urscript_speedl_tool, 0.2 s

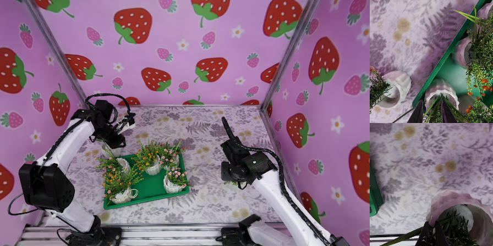R 181 698 320, 0 93 36, 100 2 -5, 8. L -289 706 468, 22 95 20, 70 -1 -72, 25. Camera 887, 0 77 64, 100 0 0

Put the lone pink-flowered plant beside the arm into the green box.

speedl(in_tool([-0.001, -0.115, -0.043, 0.13, -0.02, -0.32]), a=5) # right
rq_move(255) # right
speedl(in_tool([-0.063, -0.100, 0.035, 0.00, -0.17, 0.03]), a=5) # left
rq_move(183) # left
